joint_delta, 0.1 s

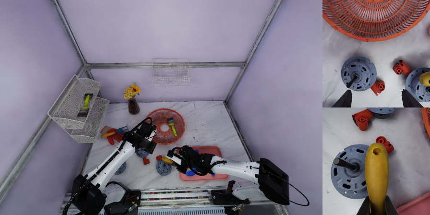R joints 58 80 40 -11 -6 -8, 169 8 71, 24 59 -77, 93 -36 1, 20. L joints -31 73 63 -58 -1 -3, 247 161 152, 33 -17 -93, -47 -88 -1, 64. Camera -109 88 906, 66 -1 -75, -1 -100 0

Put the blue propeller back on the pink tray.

R452478561411468464480 L500500500500500500501
